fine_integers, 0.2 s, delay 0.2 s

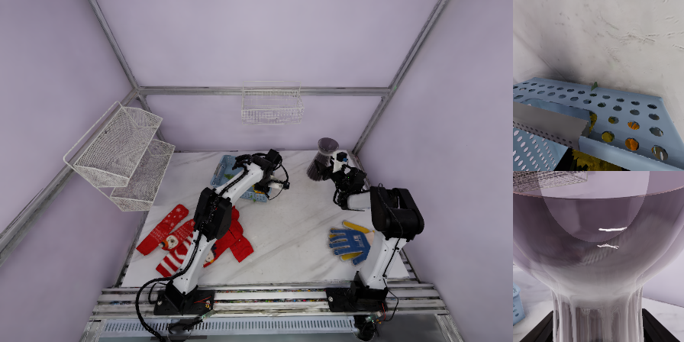R 532 -273 160, 92 39 4, 39 -92 -1, 71. L 450 10 69, 32 -5 -94, -91 24 -33, 28. Camera -55 57 795, 63 -1 -77, -2 -100 1
53164,-27285,15980,-19548,-3881,-20276,7143,45047,999,6898,-17713,22867,-3551,2844

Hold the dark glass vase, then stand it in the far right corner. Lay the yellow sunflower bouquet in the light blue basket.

53155,-27283,15966,-19539,-3855,-20268,6078,45562,1066,6440,-17752,22757,-3447,4182
